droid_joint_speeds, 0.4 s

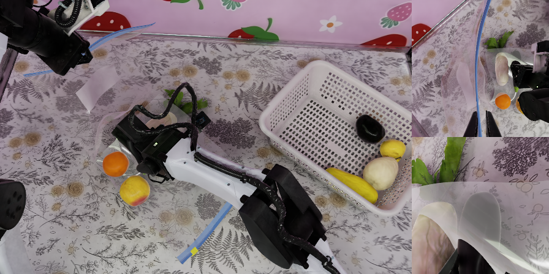R joints 54 142 116 -43 31 94, 399 85 29, 60 -7 -79, -60 -69 -40, 36. L joints -4 115 142 -91 16 34, 420 229 311, 40 -29 -87, -66 -75 -5, 8. Camera -17 4 839, 48 0 -88, 5 -100 2

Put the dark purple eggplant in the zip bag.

[0.00, 0.00, -0.01, 0.02, 0.01, -0.01, 0.45, 0.00, 0.00, 0.00, 0.00, 0.00, 0.00, 1.00]
